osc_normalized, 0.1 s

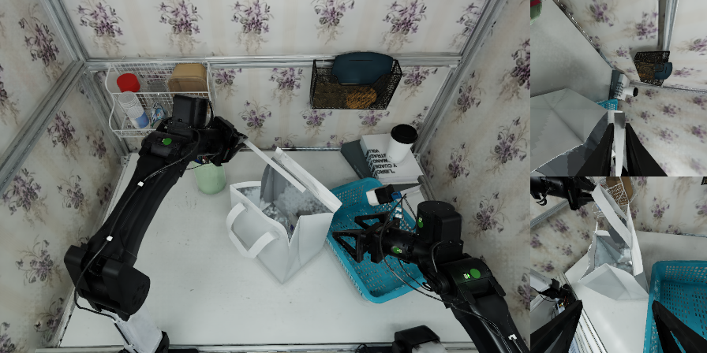R 218 -159 283, 58 70 -40, 61 -71 -35, 88. L 432 88 356, 61 -61 -51, 30 -42 86, 13. Camera -145 35 886, 65 -1 -76, -1 -100 0

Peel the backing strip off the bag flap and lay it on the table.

[0.000, 0.000, 0.000, 0.000, 0.000, 0.000, -1.00, -0.026, 0.069, -0.003, 0.014, -0.008, 0.003, 0.80]
